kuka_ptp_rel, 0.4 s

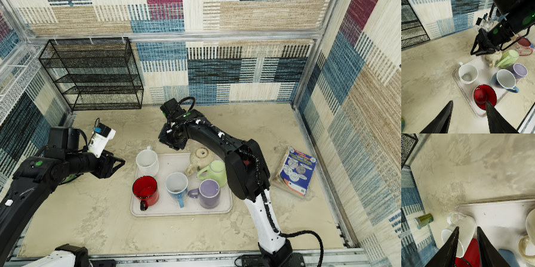R joints 38 125 112 -46 -9 57, 418 47 122, 29 43 -85, -22 -84 -50, 32. L joints -11 61 60 -47 21 15, 282 193 225, 54 -47 -70, -58 -81 9, 56. Camera -152 -79 870, 63 -1 -77, -3 -100 -2

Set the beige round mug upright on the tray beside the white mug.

R: PTP_REL {A1 4.46, A2 0.21, A3 8.43, A4 -25.85, A5 12.50, A6 21.00}
R: GRIP(34.0)
L: PTP_REL {A1 0.10, A2 0.16, A3 0.06, A4 -0.09, A5 0.44, A6 0.19}
L: GRIP(55.6)
